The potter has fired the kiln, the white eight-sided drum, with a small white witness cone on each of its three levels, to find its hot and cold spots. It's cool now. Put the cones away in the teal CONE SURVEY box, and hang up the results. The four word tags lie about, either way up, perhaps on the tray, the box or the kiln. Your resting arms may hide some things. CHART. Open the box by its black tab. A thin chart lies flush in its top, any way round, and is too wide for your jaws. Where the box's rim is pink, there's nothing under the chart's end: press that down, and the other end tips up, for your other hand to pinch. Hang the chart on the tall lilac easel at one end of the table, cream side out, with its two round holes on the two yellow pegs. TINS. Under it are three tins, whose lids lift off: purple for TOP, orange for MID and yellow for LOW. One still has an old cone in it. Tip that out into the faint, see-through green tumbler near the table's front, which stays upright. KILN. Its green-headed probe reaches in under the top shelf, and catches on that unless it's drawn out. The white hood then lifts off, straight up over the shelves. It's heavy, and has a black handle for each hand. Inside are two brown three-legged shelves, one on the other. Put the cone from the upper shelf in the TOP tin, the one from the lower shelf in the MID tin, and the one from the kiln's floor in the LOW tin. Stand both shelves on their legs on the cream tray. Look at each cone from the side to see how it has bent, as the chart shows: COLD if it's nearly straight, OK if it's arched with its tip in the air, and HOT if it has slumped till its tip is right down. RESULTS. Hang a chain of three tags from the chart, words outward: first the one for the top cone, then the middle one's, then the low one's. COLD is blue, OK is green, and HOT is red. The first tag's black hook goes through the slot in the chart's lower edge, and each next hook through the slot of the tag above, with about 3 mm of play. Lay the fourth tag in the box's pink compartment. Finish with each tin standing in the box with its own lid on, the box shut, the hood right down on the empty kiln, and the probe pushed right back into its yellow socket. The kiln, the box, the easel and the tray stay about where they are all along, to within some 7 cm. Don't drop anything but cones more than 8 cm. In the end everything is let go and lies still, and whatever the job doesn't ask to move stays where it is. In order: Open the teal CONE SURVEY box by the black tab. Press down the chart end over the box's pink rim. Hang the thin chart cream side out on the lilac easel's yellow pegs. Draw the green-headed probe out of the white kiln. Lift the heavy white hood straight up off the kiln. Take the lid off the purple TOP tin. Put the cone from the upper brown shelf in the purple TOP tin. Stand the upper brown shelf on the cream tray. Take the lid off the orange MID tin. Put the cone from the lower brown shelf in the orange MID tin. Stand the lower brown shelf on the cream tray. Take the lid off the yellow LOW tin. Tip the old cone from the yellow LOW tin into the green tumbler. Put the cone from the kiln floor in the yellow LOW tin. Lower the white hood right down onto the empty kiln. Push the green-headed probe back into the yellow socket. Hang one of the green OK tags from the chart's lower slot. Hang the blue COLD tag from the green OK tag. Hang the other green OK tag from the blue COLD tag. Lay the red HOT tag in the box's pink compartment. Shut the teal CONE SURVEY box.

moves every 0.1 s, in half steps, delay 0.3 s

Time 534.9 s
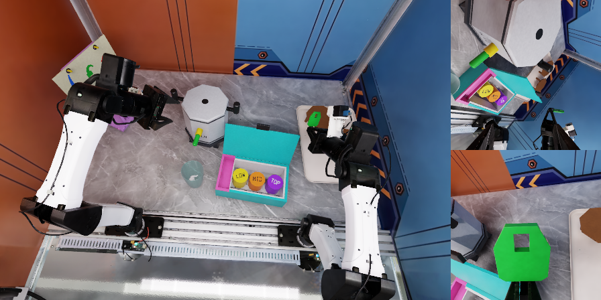C562 R570662359469545584594528519006 L468640357564568535540431561056

R424410539565462486500 L566456460483528453500
R420410533567462488500 L552474473486524463500
R417408527569462488500 L539488480486518473500
R413408517572462490500 L525494484491512481500
R411408511574464490500 L517496487493510486500
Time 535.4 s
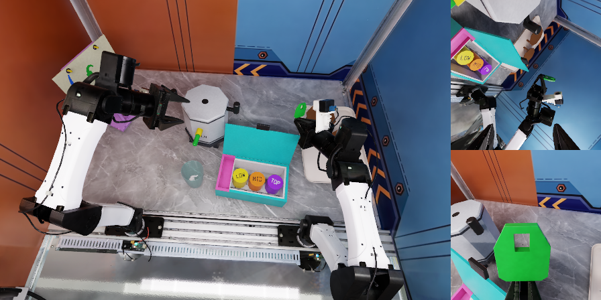C562 R557657364453529583588517544006 L477633352582554521531428562056

R408410503574464492500 L513498487495508490500
R410410497574466494500 L509496487495506490500
R440418496560476496500 L509496487496506492500
R439420492560478498500 L507498488496506492500
R433422486562476498500 L505498488496504494500
